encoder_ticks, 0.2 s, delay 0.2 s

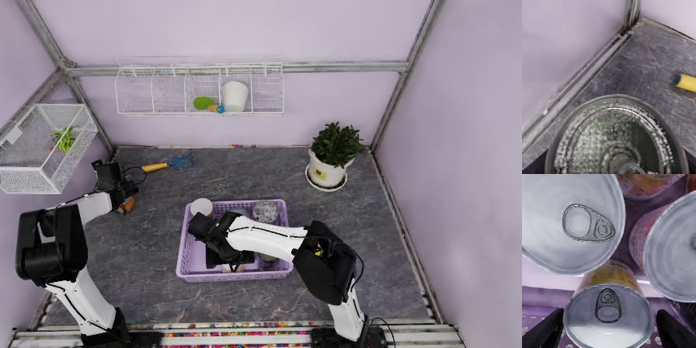R joints 60 113 85 -58 8 52, 218 18 65, 17 0 -99, 11 -99 2, 88. L joints 10 106 63 -1 -21 -18, 465 442 87, 60 45 -66, 59 -80 -1, 85. Camera -122 -66 874, 64 -1 -77, -2 -100 0
2725,3330,3018,1390,2138,2643,88,2157,3253,2764,2035,1811,1843,85

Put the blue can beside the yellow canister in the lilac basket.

2732,3283,3108,1262,2157,2647,89,2078,3107,2706,2008,1724,1775,78
